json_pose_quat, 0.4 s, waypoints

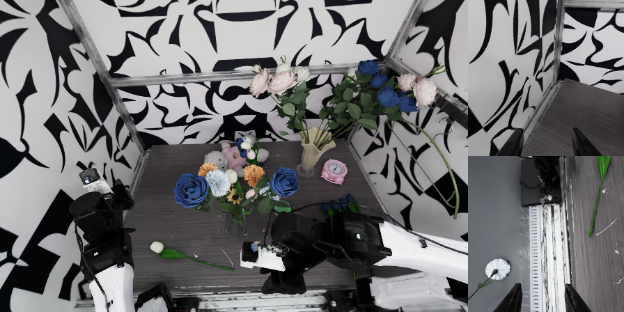R 30 8 260, -17 57 -80, 97 -4 -23, 36. L 279 436 325, 88 41 -23, 43 -91 0, 41. Camera -75 68 824, 67 0 -74, -4 -100 -3
{"right": {"position": [0.030, 0.008, 0.260], "rotation": [0.283, -0.708, -0.634, -0.133], "gripper": 0.036}, "left": {"position": [0.279, 0.436, 0.325], "rotation": [0.134, -0.764, -0.172, -0.607], "gripper": 0.041}}

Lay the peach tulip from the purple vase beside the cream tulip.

{"right": {"position": [0.116, -0.029, 0.216], "rotation": [0.275, -0.700, -0.548, -0.367]}, "left": {"gripper": 0.040}}
